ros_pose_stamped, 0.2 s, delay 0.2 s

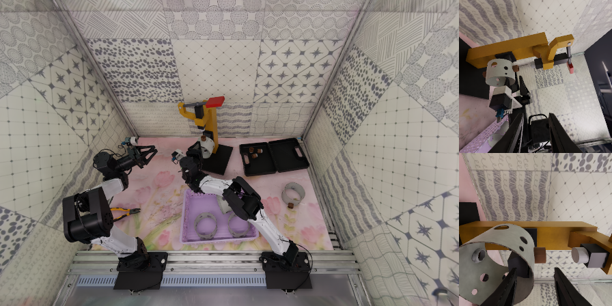R 485 95 204, 99 -15 1, -1 2 100, 46. L 399 284 280, 56 -82 7, -19 -5 98, 32. Camera -118 -60 895, 63 -1 -78, 0 -100 1
right_pose: {position: {x: 0.4847, y: 0.0954, z: 0.2043}, orientation: {x: 0.529, y: 0.464, z: 0.459, w: 0.543}}
right_gripper: {position: 0.0459}
left_pose: {position: {x: 0.3989, y: 0.2843, z: 0.2800}, orientation: {x: 0.668, y: 0.138, z: 0.281, w: 0.675}}
left_gripper: {position: 0.0319}

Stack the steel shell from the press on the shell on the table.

right_pose: {position: {x: 0.4909, y: 0.0916, z: 0.2016}, orientation: {x: 0.530, y: 0.462, z: 0.456, w: 0.546}}
right_gripper: {position: 0.0461}
left_pose: {position: {x: 0.3988, y: 0.2841, z: 0.2801}, orientation: {x: 0.668, y: 0.138, z: 0.280, w: 0.675}}
left_gripper: {position: 0.0317}
